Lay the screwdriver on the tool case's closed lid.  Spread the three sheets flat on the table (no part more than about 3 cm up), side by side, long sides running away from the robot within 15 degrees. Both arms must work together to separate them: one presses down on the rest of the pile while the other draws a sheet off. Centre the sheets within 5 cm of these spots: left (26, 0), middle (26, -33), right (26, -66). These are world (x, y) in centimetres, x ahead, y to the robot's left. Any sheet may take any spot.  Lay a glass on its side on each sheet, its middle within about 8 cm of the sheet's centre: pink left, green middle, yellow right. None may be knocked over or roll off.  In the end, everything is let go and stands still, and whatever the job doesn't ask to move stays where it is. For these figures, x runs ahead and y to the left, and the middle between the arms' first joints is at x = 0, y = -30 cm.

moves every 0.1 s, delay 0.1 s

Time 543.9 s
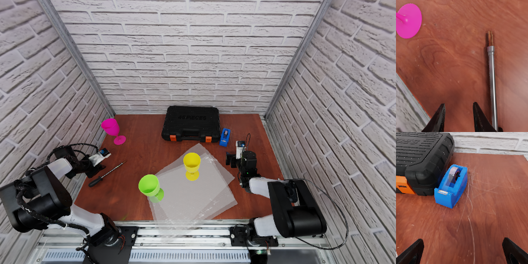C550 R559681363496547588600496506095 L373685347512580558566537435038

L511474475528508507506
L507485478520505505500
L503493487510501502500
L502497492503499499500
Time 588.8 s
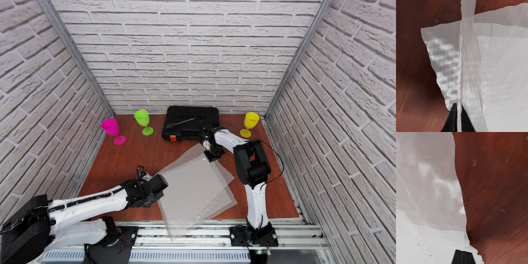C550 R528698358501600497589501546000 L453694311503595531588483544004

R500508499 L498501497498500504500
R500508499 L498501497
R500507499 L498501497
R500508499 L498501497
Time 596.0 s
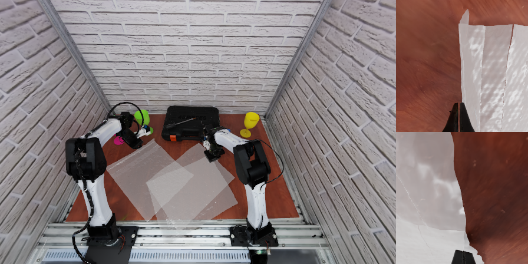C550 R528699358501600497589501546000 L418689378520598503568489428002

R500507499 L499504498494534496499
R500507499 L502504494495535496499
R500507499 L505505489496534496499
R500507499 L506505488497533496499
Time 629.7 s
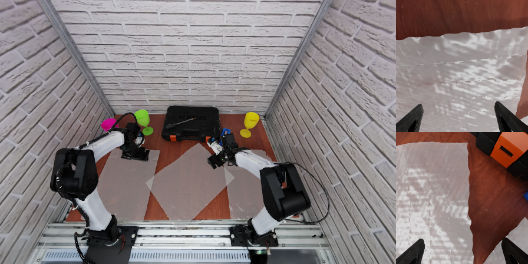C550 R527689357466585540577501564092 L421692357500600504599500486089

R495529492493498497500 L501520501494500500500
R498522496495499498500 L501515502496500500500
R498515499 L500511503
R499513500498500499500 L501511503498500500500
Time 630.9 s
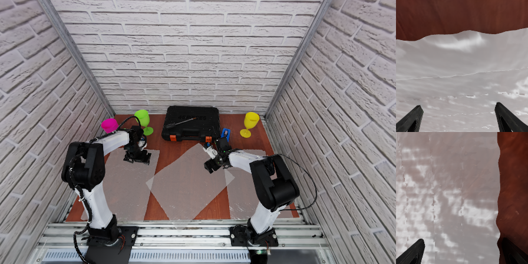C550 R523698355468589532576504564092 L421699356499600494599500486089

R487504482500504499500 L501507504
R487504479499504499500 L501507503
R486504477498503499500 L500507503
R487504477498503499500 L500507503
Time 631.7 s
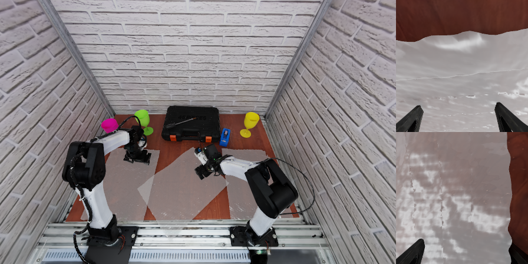C550 R511698346468589533577504564093 L421699356499600494599500486089

R501505485 L501506503
R503505488 L500506503
R504505489 L500506503
R504505489 L500506503
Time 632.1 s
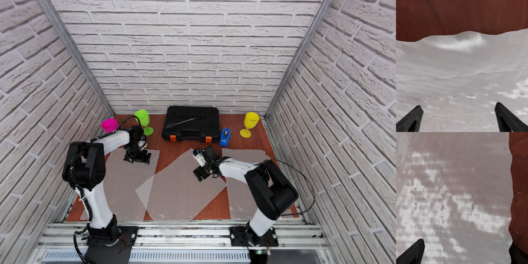C550 R510698344467589533576504565093 L421699356499600494599500486089

R504505489 L501506503
R504505489498500498500 L501506503
R504505491497500498500 L501506503
R504505494497501498500 L501506503
R504505495498501498500 L500506503
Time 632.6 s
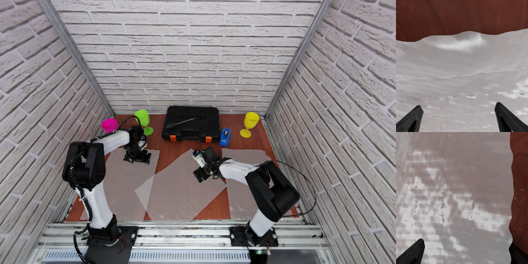C550 R510698343467589533576504565093 L421699356499600494599500486089

R504505495498501498500 L500506503
R504505495 L500506503
R504504496 L501506503
R504504496 L501506503
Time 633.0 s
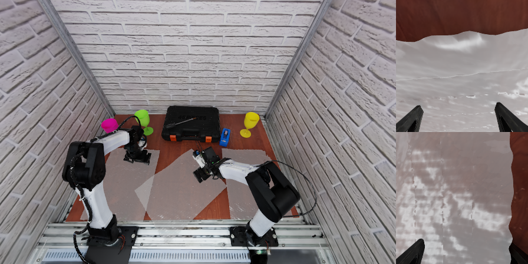C550 R510698343468589533576503565093 L421699356499600494599500486089

R504504496 L501506503
R503504497 L501506503
R503503497 L501506503
R503503497 L500506503
R503503497 L500506503
R502503498 L500506503
R502503498 L501506503
R502503498 L501506503
R502503498 L501506503
R502503498 L501506503
R502503498 L501506503
R502503498 L500506503
R502503498 L500506503
R502503498 L500506503
R502503498 L501506503
R502503501499499500500 L501507504
R503504504500497501500 L501508505502500500500
R504505506 L501509505
R507507508 L501510505
R507508506499500500500 L500510504
R507509503498501499500 L500510503
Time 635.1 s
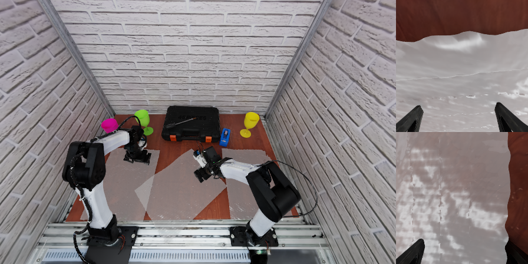C550 R511698344467588533575504566093 L421699356499600494599500486089

R505509502 L500510503
R505509502 L500510503
R503509500498502499490 L500510503
R502509499497502500490 L500510503
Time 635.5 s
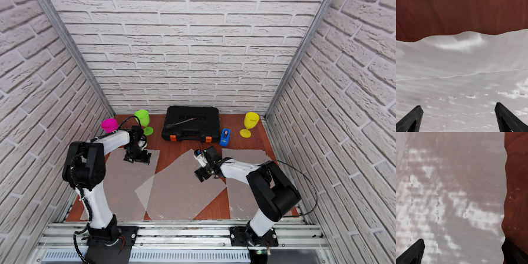C550 R512698344467588533575504566091 L421699356499600494599500486089

R500509497496502501483 L500510503
R498509495496501501488 L500510503
R497509494496500501482 L500510503
R496509493496499501488 L500510503
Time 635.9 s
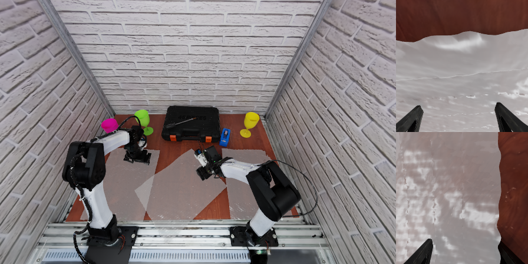C550 R512698345467588534577504563068 L421699356499600494599500486089

R499508495499499497492 L500510503
R500508496502498494500 L500510503
R501506497505499490500 L500510503
R502505498507499488500 L500510503
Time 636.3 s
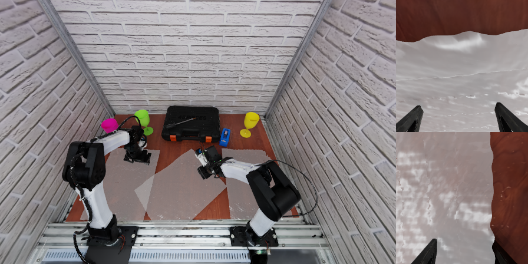C550 R513698345470588536578502562061 L421699356499600494599500486089

R503503499510499486494 L500510503
R504503499511500485494 L501510503
R504502500513500483494 L500510503
R505500501514500481500 L500510503
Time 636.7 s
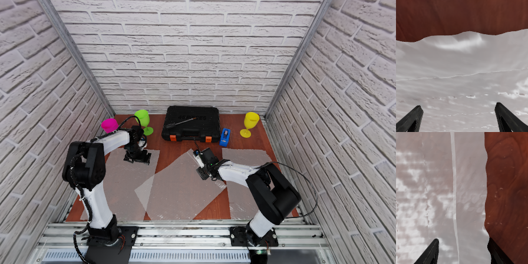C550 R513697345482587546578485560056 L421699356499600494599500486089

R505499502515500480495 L500510503
R505498502516500480500 L500510503
R504498502516500480495 L500510503
R504498502516500480500 L500510503
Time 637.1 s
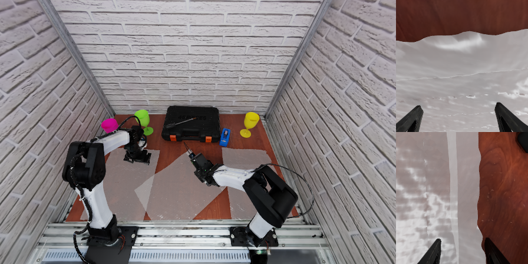C550 R513696345495582557575465557051 L421699356499600494599500486089

R500503498508498487500 L501510503
R497508493500496494500 L500510503
R499508495496494497510 L500510503
R501508495494493498510 L500510503
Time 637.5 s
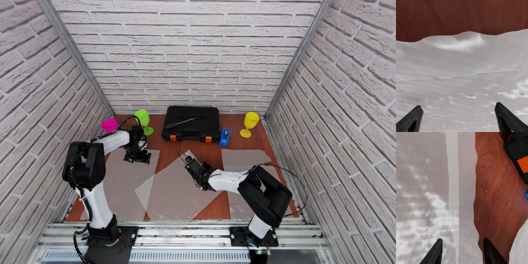C550 R513695345505576565570451552052 L421699356499600494599500486089

R498511492487491505512 L500510503
R493516487479490513507 L500510503
R491517485474490520505 L500510503
R489518483472490524500 L500510503
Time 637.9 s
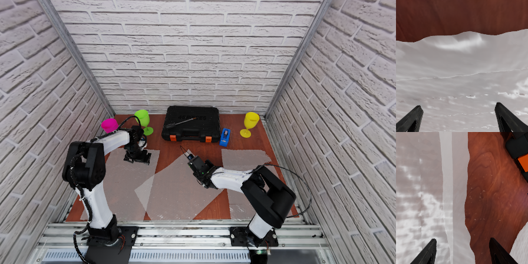C550 R514695346497581558573462556063 L421699356499600494599500486089

R489516483471489525500 L500510503
R489514482472489525500 L500510503
R491509480473490522500 L501510503
R493505479475492519500 L501510503
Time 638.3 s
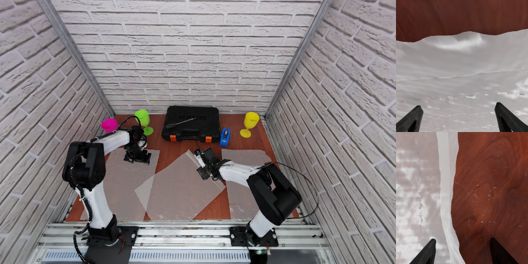C550 R515697346477588541579491561064 L421699356499600494599500486089

R489498478474492520493 L500510503
R483492479474492524493 L500510503
R480490485476494526491 L500510503
R478489490480495526494 L500510503
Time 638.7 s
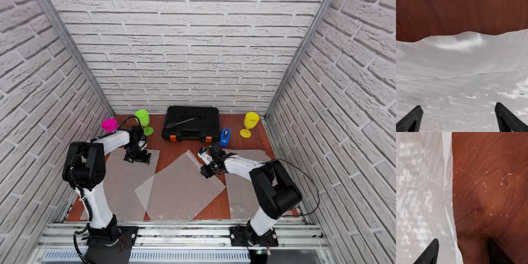C550 R516697343458589518577523560056 L421699356499600494599500486089

R482493502494497515481 L500510503
R487496515506499504483 L500510503
R488497516511499499475 L500510503
R488495516513499498483 L500510503
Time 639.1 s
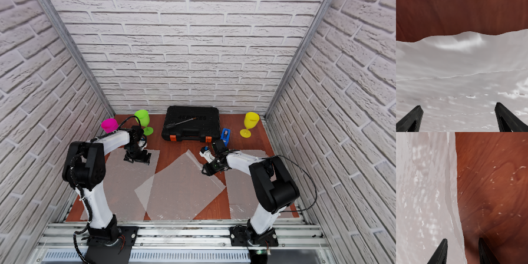C550 R515697342453587511575533557029 L421699356499600494599500486089

R490494517516499494471 L500510503
R494492519519500491480 L500510503
R494490518519499491493 L500510503
R495489518517499492500 L500510503
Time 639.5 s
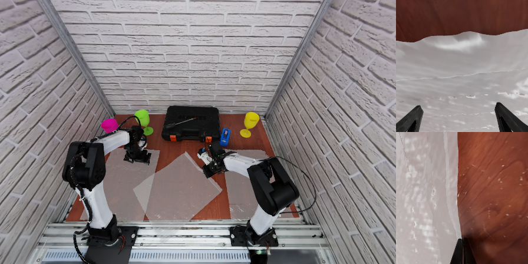C550 R513698340460590516577524560002 L421699356499600494599500486089

R492488515513498497500 L500510503
R490488512510497502500 L500510503
R490488512508497504499 L500510503
R489488512508497504499 L500510503
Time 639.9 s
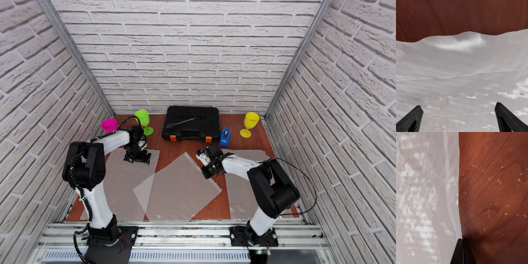C550 R513698340463591519577519561002 L421699356499600494599500486089

R490488513509497503499 L500510503
R490488513509497503499 L500510503
R490488513509497503499 L500510503
R490488513509497504499 L500510503
R491488512508497503499 L501510503
R491489512508498503499 L500510503
R491489512507498504499 L500510503
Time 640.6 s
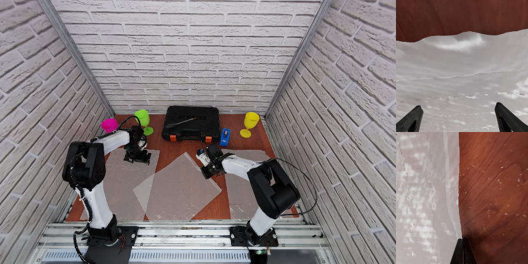C550 R513698340464591519577517561002 L421699356499600494599500486089

R492489512507498504499 L500510503
R493490512506499504499 L500510503
R493490512506499504499 L500510503
R494491512505499504499 L500510503
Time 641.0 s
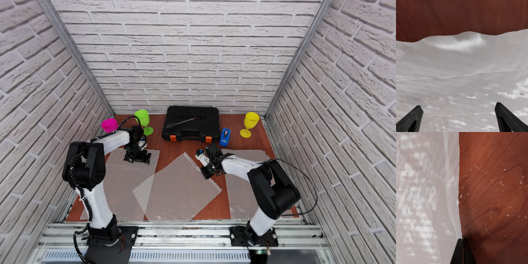C550 R512698340463591520576517563002 L421699356499600494599500486089

R495492510504500503499 L500510503
R497494507502501502499 L500510503
R498495505 L500510503
R499496504 L501510503
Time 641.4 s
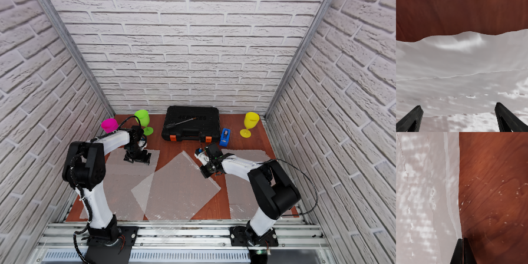C550 R511697342461589523575516565002 L421699356499600494599500486089

R499496503 L500510503
R499497502 L500510503
L500510503
R501500498 L500510503
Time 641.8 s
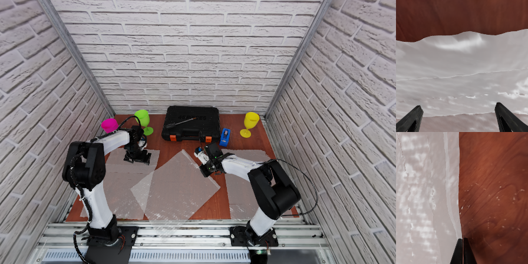C550 R510695344460588525574515565002 L421699356499600494599500486089

R502501497 L500510503
R502502496 L500510503
R502502496 L501510503
R502502496 L500510503
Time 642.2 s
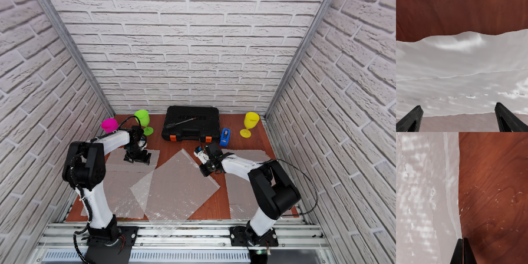C550 R510695344460588525575516564002 L421699356499600494599500486089

R502502496 L500510503
R502502496 L500510503
R502502497 L500510503
R502502498 L500510503
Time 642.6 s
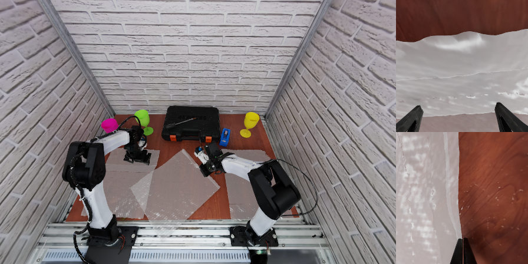C550 R510695343460589524575516564002 L421699356499600494599500486089

R501501499 L500510503
L500510503
L500510503
L500510503
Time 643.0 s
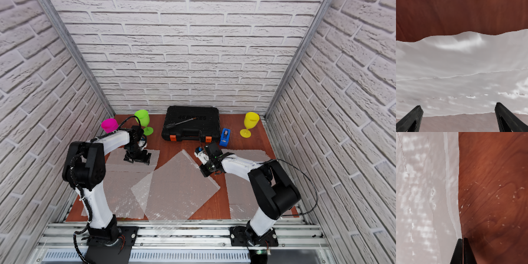C550 R511696343461589524575517564002 L421699356499600494599500486089

L500510503
R501496500502500501514 L500510503
R501491501503500501505 L500510503
R501484501505500502508 L500510503
R501480500506500503500 L500510503
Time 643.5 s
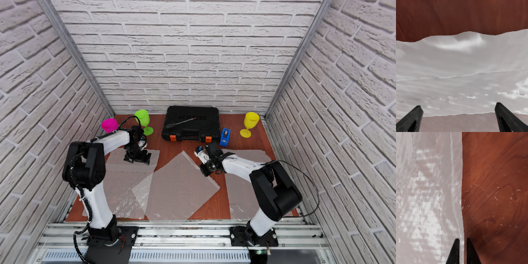C550 R510692344459587526575516564006 L421699356499600494599500486089

R501484497505500502525 L500510503
R501490494503499501520 L501510503
R501498492501499500530 L501510503
R501503491500499499520 L500510503
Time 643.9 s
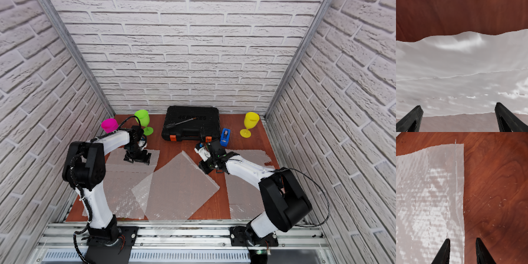C550 R510685345456584533575514565040 L421699356499600494599500486089

R501505491500499499518 L500510503
R500505492500499499508 L500510503
R501505494500499499505 L500510503
R501506495 L500510503
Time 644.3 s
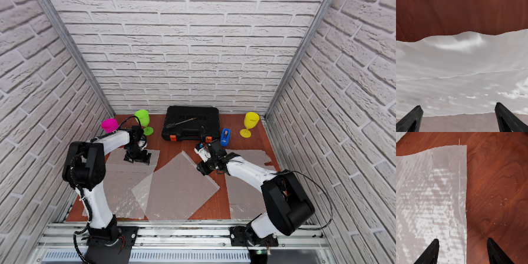C550 R509684344455583533574514566058 L421699356499600494599500486089

R501506495 L500510503
R501507495 L500510503
R502507495 L500510503
R501505497 L500510503
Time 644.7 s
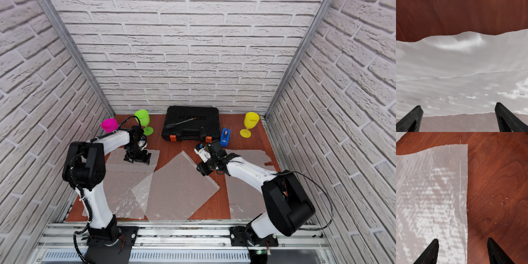C550 R509685343456584532574514566058 L421699356499600494599500486089

R500502500 L500510503
L500510503
L500510503
L500510503
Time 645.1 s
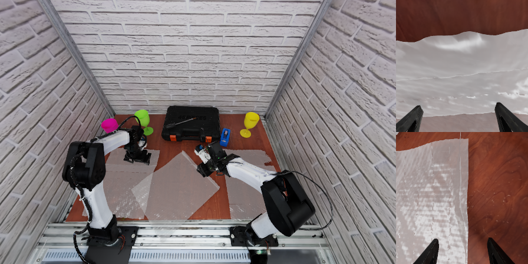C550 R510685343456584532574513566058 L421699356499600494599500486089

L500510503
L500510503
L500510503
R500508499497500499500 L500510503
R499515499495501498500 L500510503
R499523499493501497492 L500510503
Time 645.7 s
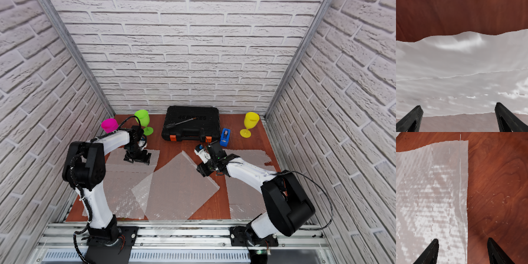C550 R509686343456584532574513566058 L421699356499600494599500486089

R499530499491502496492 L501510503
R500527500492502496491 L500510503
R499520502494502497495 L500510503
R498510504497502499500 L500510503
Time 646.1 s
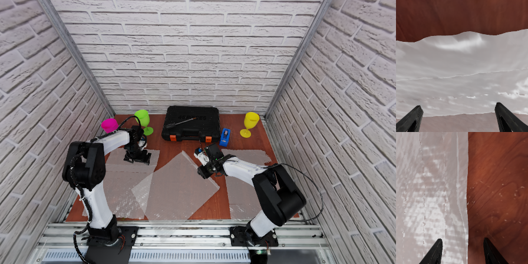C550 R510695341460588525574515565047 L421699356499600494599500486089

R497504505 L500510503
R497501505499501500485 L500510503
R498501505499501500485 L500510503
R498501505499501500475 L500510503
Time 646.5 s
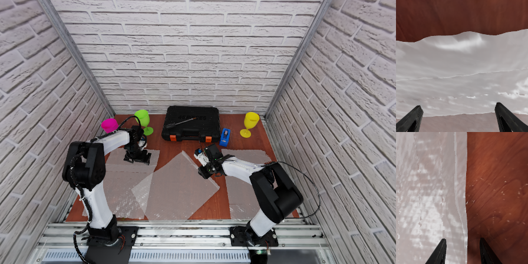C550 R510695342460588525575515565032 L421699356499600494599500486089

R500502503498501500483 L500510503
R501502501498501500476 L500510503
R502501500498501500485 L500510503
R502501500 L500510503
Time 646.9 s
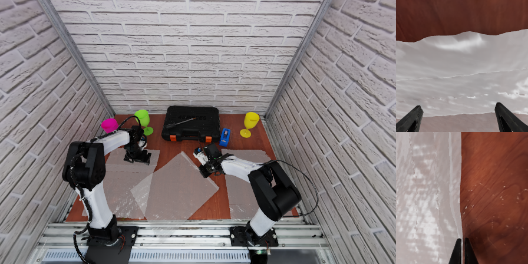C550 R509695343460588525575515565002 L421699356499600494599500486089

R502501500 L500510503
L501510503
L501510503
L500510503
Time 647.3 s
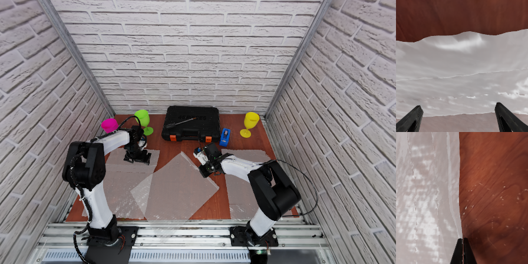C550 R509695343461589524575516564002 L421699356499600494599500486089

L500510503
L500510503
L500510503
L500510503
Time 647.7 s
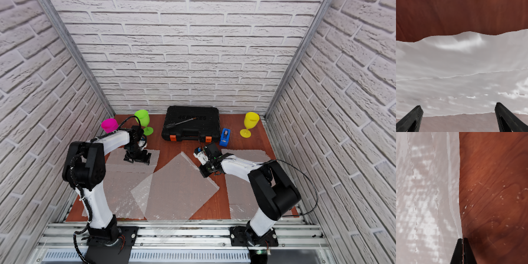C550 R510696342460589524575516564002 L421699356499600494599500486089

L500510503
L500510503
L500510503
L500510503
L500510503
L500510503
R502500498500500498499 L500510503
R504499497500500497499 L500510503
R509498494497497494499 L500510503
R514496490495494491499 L500510503
R514494491492485490499 L500510503
R512492493490477490499 L500510503
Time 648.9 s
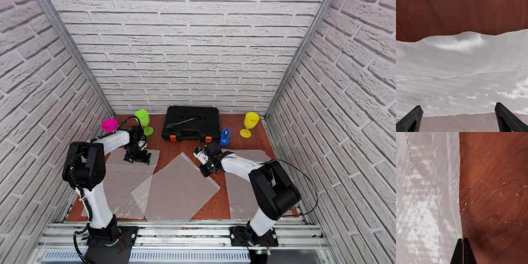C550 R511694342463591519573516566002 L421699356499600494599500486089

R505492503491469494499 L500510503
R498494508492464498499 L500510503
R492496512494462501499 L500510503
R488497514496462503499 L500510503
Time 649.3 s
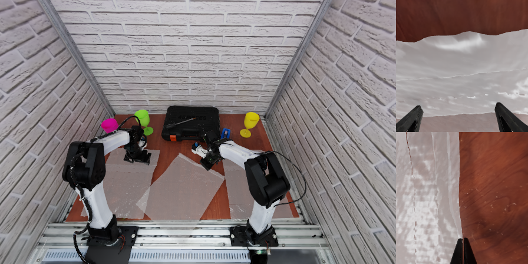C550 R511691350464593504553517583002 L421699356499600494599500486089

R485498513497463505499 L500510503
R484498511497465506499 L500510503
R484501509497468507499 L500510503
R483504508497470508499 L501510503
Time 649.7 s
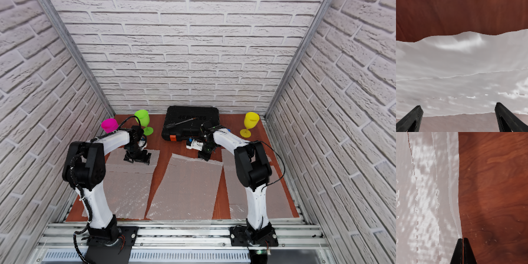C550 R505691360460591492524518595002 L421699356499600494599500486089

R485507506497476507499 L500510503
R487509505497481506499 L500510503
R491508505499488505499 L500510503
R493507507500493503499 L500510503
